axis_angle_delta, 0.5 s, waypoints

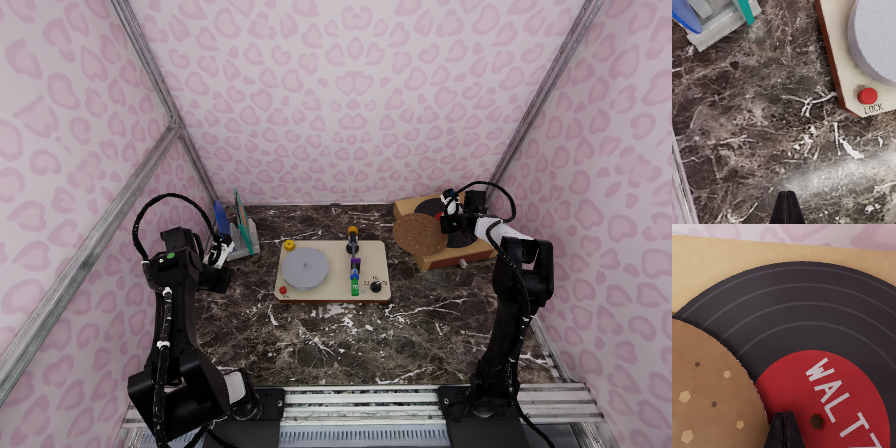R 568 -339 90, 67 15 -72, 26 -96 4, 0. L 273 374 192, 40 -11 -91, -26 -97 0, 0. Camera -115 61 888, 65 0 -76, -1 -100 -1

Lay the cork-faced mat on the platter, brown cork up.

right position: 0.1 -0.9 1.0; rotation: -0.60 -0.51 -0.61 1.5
left position: 0.0 0.0 0.0; rotation: -0.69 0.30 -0.66 0.1
